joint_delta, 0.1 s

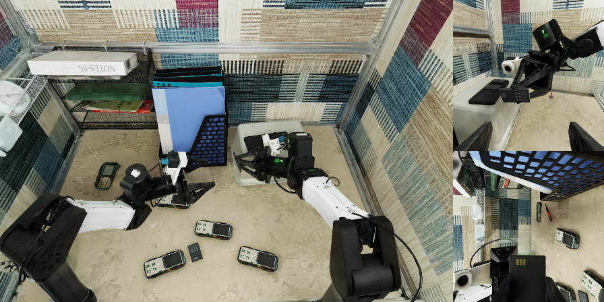R joints 11 96 65 1 -57 58, 401 -88 228, 31 91 -28, 1 -29 -96, 34. L joints -26 97 41 65 44 -6, 341 9 243, 34 -94 10, -94 -34 2, 75. Camera -101 -67 879, 64 3 -77, 6 -100 1

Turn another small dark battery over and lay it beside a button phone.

R524495389805465714493 L500500500500500500501
